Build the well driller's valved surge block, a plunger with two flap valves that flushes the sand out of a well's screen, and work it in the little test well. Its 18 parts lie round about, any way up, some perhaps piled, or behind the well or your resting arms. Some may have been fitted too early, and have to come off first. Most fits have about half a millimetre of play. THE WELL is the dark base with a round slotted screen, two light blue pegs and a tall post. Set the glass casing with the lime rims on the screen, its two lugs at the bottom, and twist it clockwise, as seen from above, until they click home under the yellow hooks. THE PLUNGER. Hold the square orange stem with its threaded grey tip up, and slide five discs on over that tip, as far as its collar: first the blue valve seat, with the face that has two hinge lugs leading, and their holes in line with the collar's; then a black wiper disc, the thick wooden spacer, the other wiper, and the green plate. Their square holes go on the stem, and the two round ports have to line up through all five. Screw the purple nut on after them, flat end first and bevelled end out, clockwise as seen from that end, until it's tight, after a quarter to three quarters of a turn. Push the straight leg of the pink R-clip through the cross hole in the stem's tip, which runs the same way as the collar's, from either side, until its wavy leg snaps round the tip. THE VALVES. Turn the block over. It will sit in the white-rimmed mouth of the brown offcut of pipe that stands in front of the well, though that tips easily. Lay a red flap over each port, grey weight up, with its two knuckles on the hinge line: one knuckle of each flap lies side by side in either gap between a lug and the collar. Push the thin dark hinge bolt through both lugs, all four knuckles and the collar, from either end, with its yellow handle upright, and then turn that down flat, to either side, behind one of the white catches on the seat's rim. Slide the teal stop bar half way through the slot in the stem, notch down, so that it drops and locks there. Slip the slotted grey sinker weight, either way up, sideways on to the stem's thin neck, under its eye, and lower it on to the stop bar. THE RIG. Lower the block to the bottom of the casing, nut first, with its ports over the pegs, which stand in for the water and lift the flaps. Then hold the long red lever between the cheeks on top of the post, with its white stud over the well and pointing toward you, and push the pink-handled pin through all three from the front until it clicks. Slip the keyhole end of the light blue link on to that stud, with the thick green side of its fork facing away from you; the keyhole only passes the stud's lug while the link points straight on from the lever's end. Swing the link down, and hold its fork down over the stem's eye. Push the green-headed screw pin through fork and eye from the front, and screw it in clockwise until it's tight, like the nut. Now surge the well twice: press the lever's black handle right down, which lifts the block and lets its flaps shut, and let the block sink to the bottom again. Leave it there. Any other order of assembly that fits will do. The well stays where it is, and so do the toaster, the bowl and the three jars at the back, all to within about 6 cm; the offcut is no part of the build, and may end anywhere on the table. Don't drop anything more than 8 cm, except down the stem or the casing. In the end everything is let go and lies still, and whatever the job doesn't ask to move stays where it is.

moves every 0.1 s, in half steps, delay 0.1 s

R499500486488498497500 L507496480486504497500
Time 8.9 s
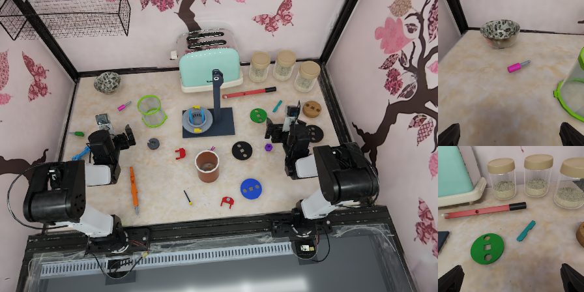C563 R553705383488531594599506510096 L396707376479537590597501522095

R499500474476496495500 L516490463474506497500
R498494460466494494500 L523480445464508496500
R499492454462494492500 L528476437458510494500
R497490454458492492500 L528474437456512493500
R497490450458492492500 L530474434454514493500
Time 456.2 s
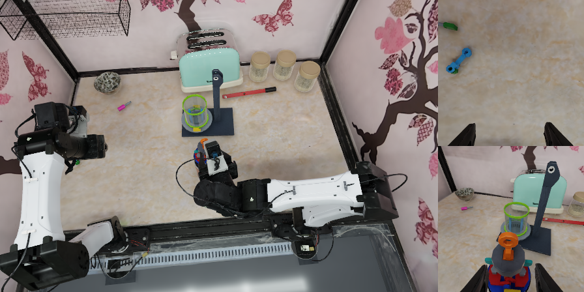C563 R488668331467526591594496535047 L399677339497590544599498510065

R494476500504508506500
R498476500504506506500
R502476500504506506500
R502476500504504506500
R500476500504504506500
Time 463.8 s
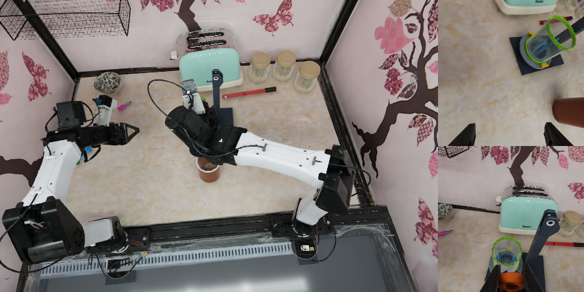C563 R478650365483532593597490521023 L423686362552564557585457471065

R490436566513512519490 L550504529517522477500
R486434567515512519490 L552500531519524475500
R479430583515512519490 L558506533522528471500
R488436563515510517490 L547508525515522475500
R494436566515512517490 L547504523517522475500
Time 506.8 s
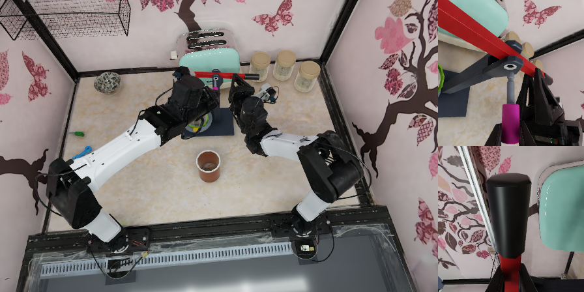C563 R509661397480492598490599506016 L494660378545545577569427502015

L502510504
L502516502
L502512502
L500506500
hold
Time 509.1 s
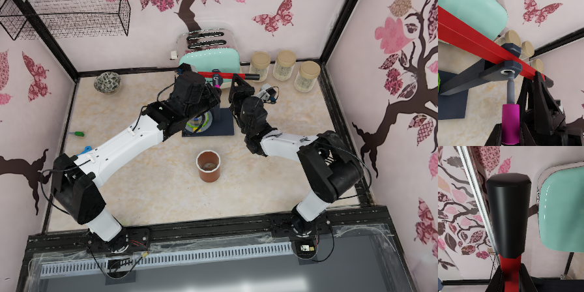C563 R510661397480492598490599506016 L495661380546547575569428502015

L495498510
L498496506
L500494494
L499494490
L499494490
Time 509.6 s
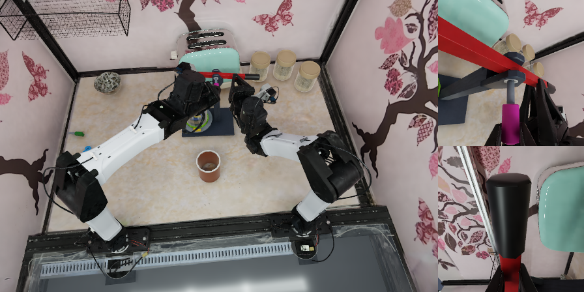C563 R510661397480492598490599506016 L495662383545546576569428503015

L498496496
L498496502
L500496506
L499496510
L499496516
L499496520
L497496518
L499496516
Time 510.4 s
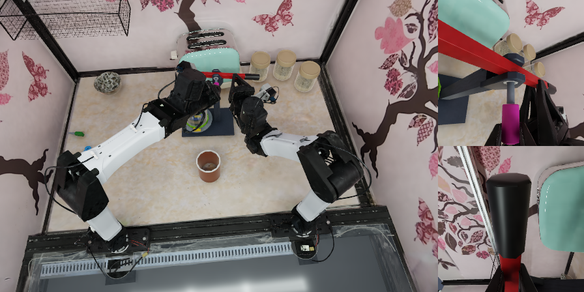C563 R510661397480492598490599506016 L495662383545547576570428504015

L499496516
L499498516
L499498516
L499496516
L499496516
L499498514
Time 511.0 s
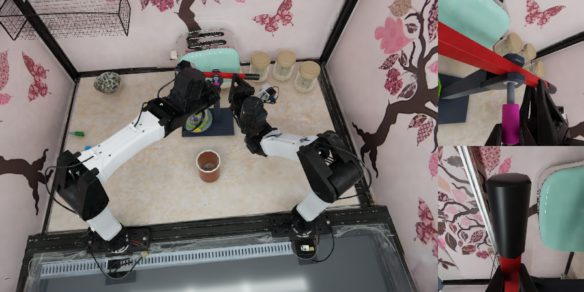C563 R510661397480492598490599506016 L495661385545547576570428503015

L500498506
L500496496
L500496496
L500498496
L500498496
L500498496
L498496496
L500498496
L500498496
L498498496
L500498502
L502500508
L501500512500498500490
L501500518
L503500524
L503500526500496498490
L503500520
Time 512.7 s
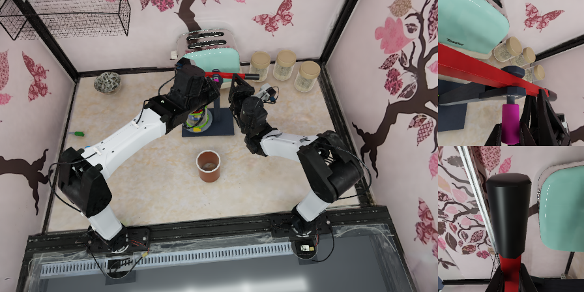C563 R510661397480492598490599506016 L495662387545546577569428503015

L503500514
L503502512
L503502514
L503502512
L503500510
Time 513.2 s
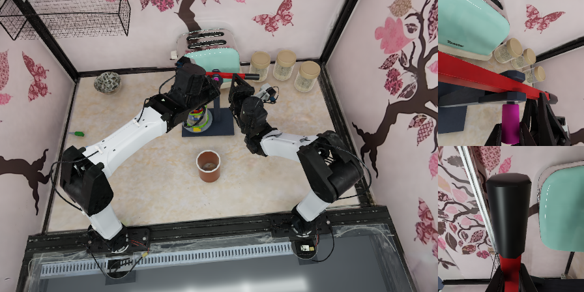C563 R509661397480492598490599506016 L495661388544547577569428504015

L504502508
L504502506
L504500506
L504500504
L504502506
L502502506
L502502506
L504502506
L504502504
L502502506
L502502506
R498510500499498512490 L502502502
R496518500499498526490 L502502498
R498516500499498526525 L500500498502500498517
R500512500499500520525 L500502498502500498517
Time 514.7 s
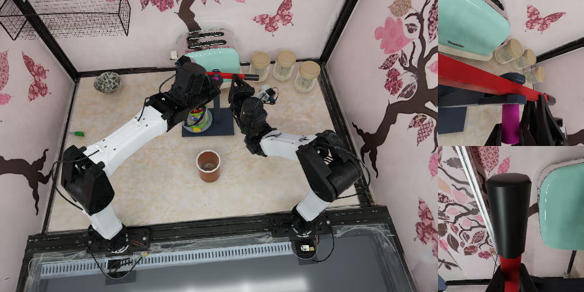C563 R509662397480491598483598505019 L495661389544547577569428504016

R502508500499500512521 L502502498500500500515
R500502500502500508500 L505514488496504502500
R500504500502500506500 L509522480492506504500
R500506500 L509524478492508504500
R505508482 L500516464490508505500
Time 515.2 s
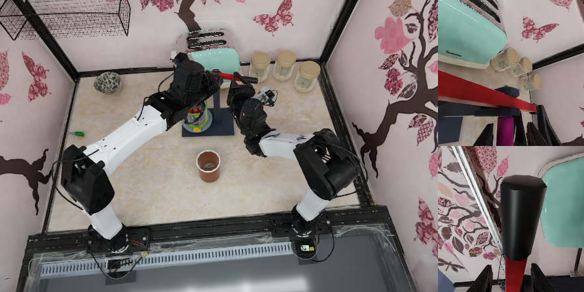C563 R510662397480491598480598505039 L494659391542542580567426503031

R510504465500502504500 L491508451490508505500
R508498466 L489504455492506506500
R506480462504500504500 L485486449494506502500
R508476464506500504500 L485472449
R510478463506500504500 L483474447
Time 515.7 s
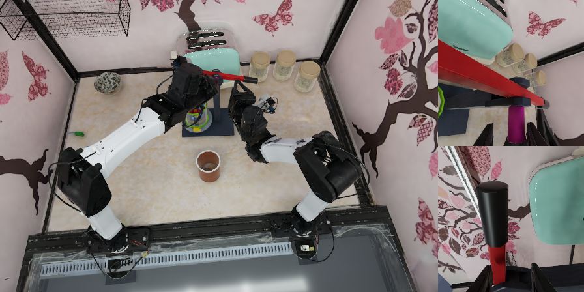C563 R511667392481493598480598503040 L492660388542545579569428505031

R506474472506500504500 L489482455
R503474474506500504500 L490488459
R503474476506500504500 L492494463496504502500
R505478474 L490496461496504502500
R505478476 L488488461
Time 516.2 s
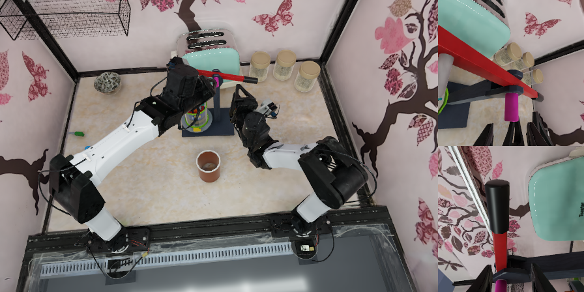C563 R512667387481493598480598503040 L490657384542545578569427505031

R505476476 L486484461
R503478476 L486482463
R501478480 L490488467
R501478486 L492496471
R502478492 L493502476
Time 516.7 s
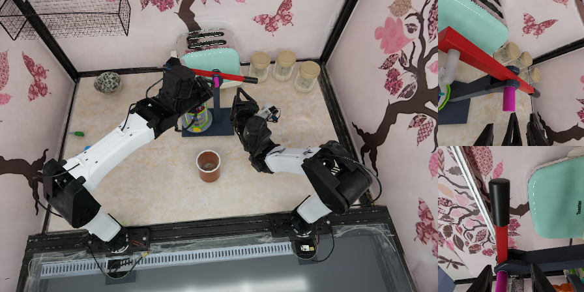C563 R512667385481493598479598503040 L489655382543544579568427504031

R502476492 L493502476
R500476492 L495500478
R500480494 L495498478
R500492496 L495496480
R500500500 L497496488
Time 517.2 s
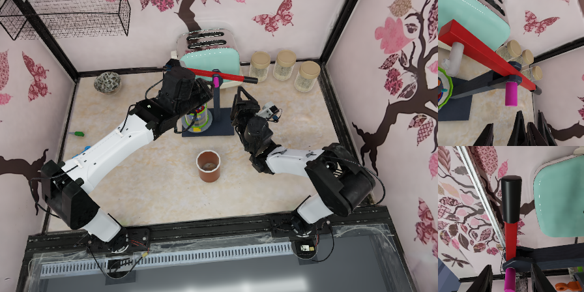C563 R513664384481490598477597505040 L489655380543546578569427504031

L498500494
L500504500
L502506500
L502504500
L502504500
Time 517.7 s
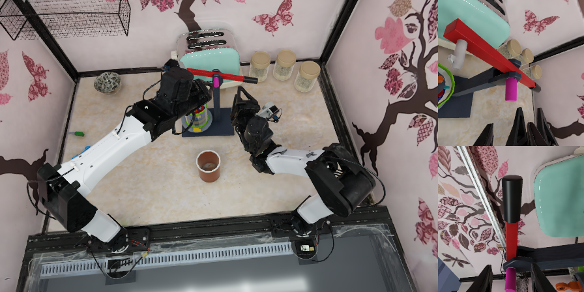C563 R513664384481490598477597505040 L488655379543546578569428505031

hold
hold
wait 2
L478514495496508506495
L453530487491514512495
L431542480487522517500
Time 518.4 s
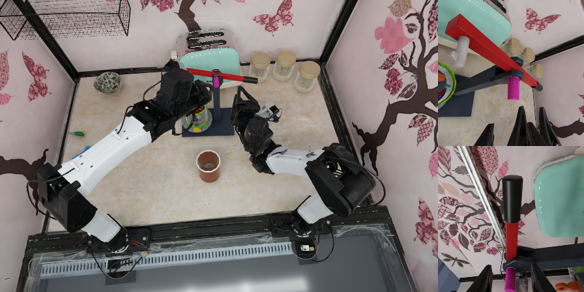C563 R513664384481490598478597506040 L487657378544548576570428505028

L441524485491516514500
L443522481493520514500
L445530475491524516500
L432544470487528519500
L441532479489520515500
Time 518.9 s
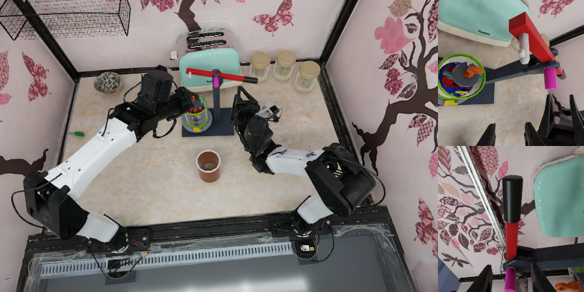C563 R513664384481490598478597506040 L472664375546558567576435504027

L443530477491522518500
L441532475491522518500
L423538476491522520500
L437530480493518518500
L439530478493520518500
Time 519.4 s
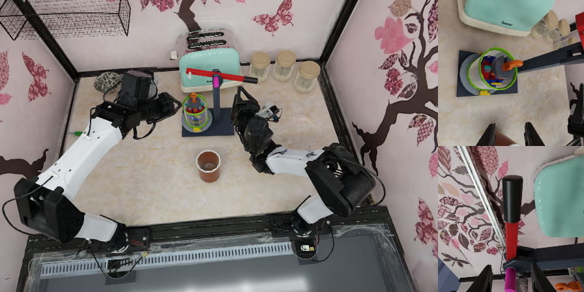C563 R513664384481490598478597506040 L460670373546566560581442502027

L439532476491522518500
L423538476489522519500
L437532478491518516500
L439534474491520518500
L437536474491522518500
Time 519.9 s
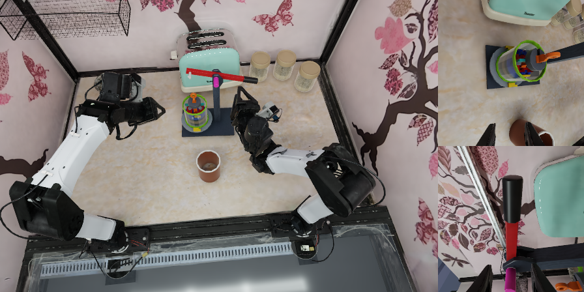C563 R513664384481490598478597506040 L447675371543573553587450498027

L423540476489522519500
L439536478489520515500
L441542479487522517500
L439546480487524517500
L425550482485524519500
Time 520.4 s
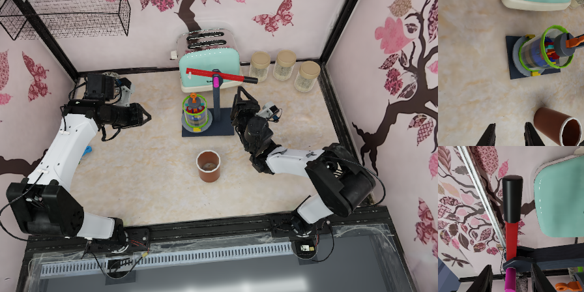C563 R513664384481490598478597506040 L433681368539580545591460492027

L443534485489520513500
L445530487489522513500
L441528489491524516500
L424532490491524518500
L442526491491520514500
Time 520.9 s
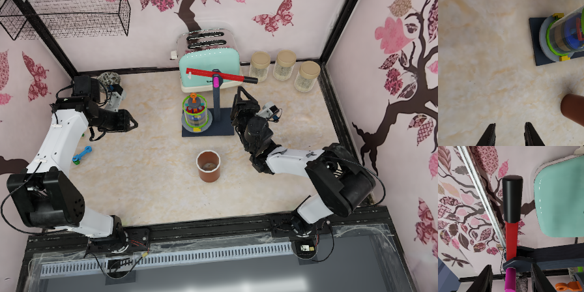C563 R513664384481490598478597506040 L420687366535586537594468486027

L441528489491522516500
L434528490491522518500
L416536489489522521500
L431530488489518517500
L433532486487520517500
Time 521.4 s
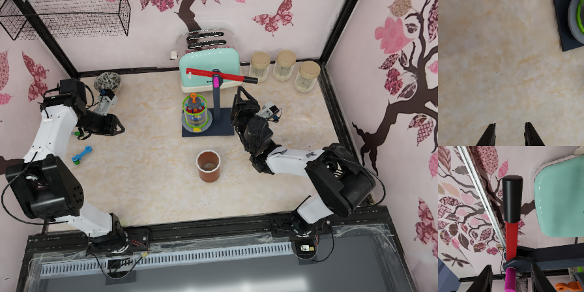C563 R513664384481490598478597506040 L407693365530590531595476478027

L429532486487520519500
L415536485487522521500
L431530484487518517500
L431532482487518515500
L429532482485520517500
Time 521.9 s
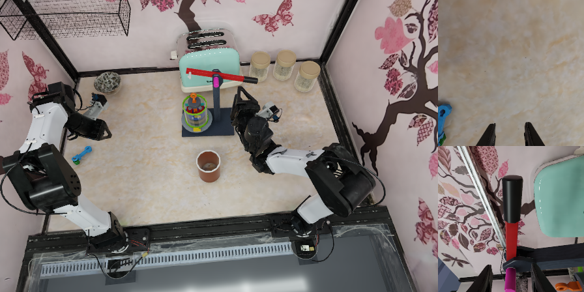C563 R513664384481490598478597506040 L394699363523594524594485471027

L415538481483522519500
L433532482485518515500
L433532480485518515500
L431532480485520515500
L421536481483518517500
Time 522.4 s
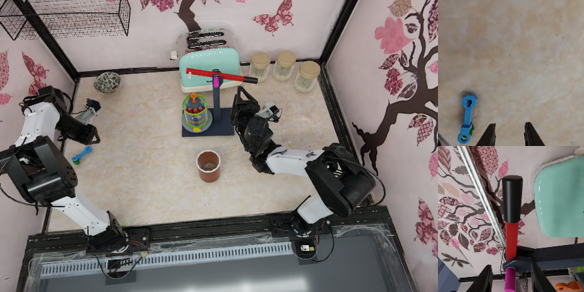C563 R513664384481490598478597506040 L381705361514598516592493461027

L431532482485516513500
L441528485487516511500
L451522489489516509500
L454520493490514507500
L458522492490510505500
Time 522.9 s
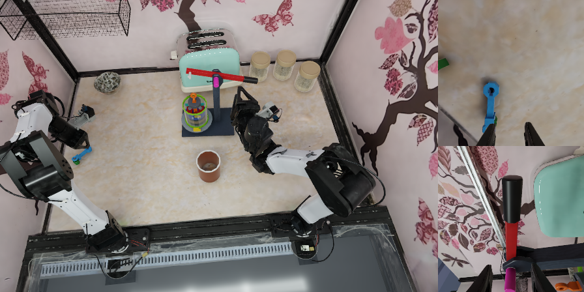C563 R513664384481490598478597506040 L370709359508599510589498454027

L465520490492508506500
L471518490492508504500
L475516491492506504500
L476518491492506502500
L475518491492506502500
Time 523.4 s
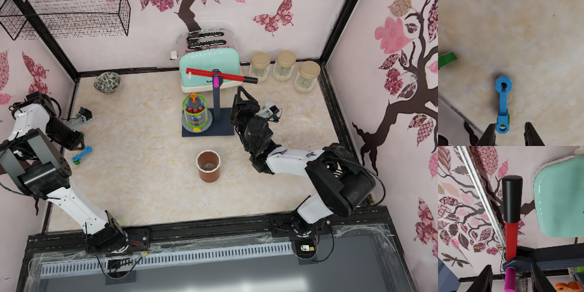C563 R513664384481490598478597506040 L366711359505600508587500451027

L474514493492504502500
L480512493492504500500
L486510493494502500500
L492508494494502498500
L492508492494500498500
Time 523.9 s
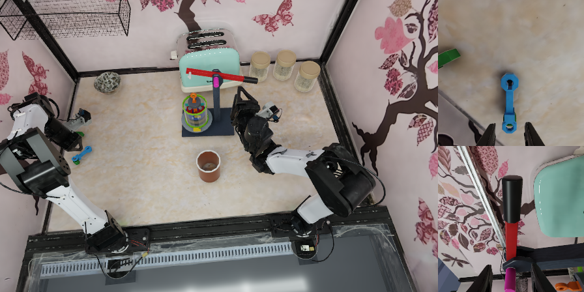C563 R513664384481490598478597506040 L363712359503600508586501449027

L494508492494500498500
L494508492494500498500
L494508492494500498500
L496506494
L500502496
L502500496
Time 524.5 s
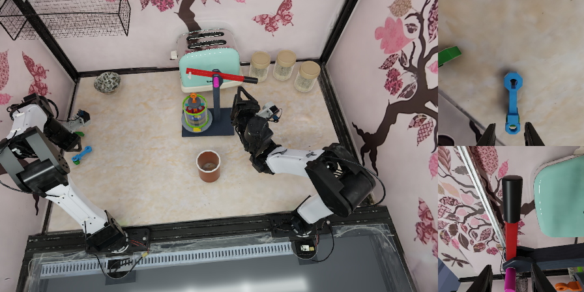C563 R513664384481490598478597506040 L362713358503600506586500449027

L502500496
L502500498
hold
hold
hold
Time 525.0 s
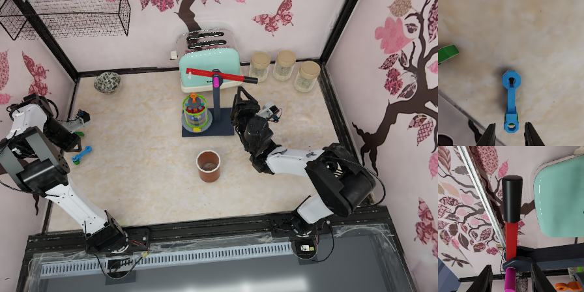C563 R513664384481490598478597506040 L362713358504600505586499449027

hold
L500518500
L498536500
L498536500
L500544498
L498540498
L498538498
